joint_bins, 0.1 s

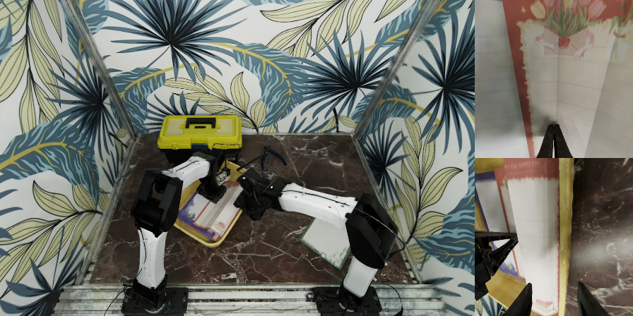R joints 48 103 74 -34 -4 81, 276 30 99, 23 38 -89, -47 -76 -45, 46. L joints -23 118 85 -56 8 7, 345 132 32, -7 -13 -99, -50 -85 14, 0. Camera -112 55 883, 62 -1 -78, -1 -100 1

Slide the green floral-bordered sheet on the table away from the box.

128 128 128 128 128 128 139 129 128 129 128 125 129 0
